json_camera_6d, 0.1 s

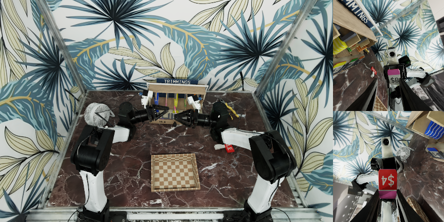R 47 29 824, -99 -10 7, 3 33 94, 30. L -2 -5 848, 97 -23 10, 6 -18 -98, 43. Camera 879, 2 -62 -78
{"right": {"position": [0.047, 0.029, 0.824], "rotation": [0.116, -0.940, 0.322, 0.032, 0.327, 0.944], "gripper": 0.030}, "left": {"position": [-0.002, -0.005, 0.848], "rotation": [-0.240, -0.957, 0.165, 0.057, -0.183, -0.981], "gripper": 0.043}}

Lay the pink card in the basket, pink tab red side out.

{"right": {"position": [0.056, 0.027, 0.818], "rotation": [0.103, -0.814, 0.572, 0.062, 0.579, 0.813], "gripper": 0.020}, "left": {"position": [-0.009, -0.004, 0.864], "rotation": [-0.290, -0.956, 0.042, 0.288, -0.128, -0.949], "gripper": 0.044}}
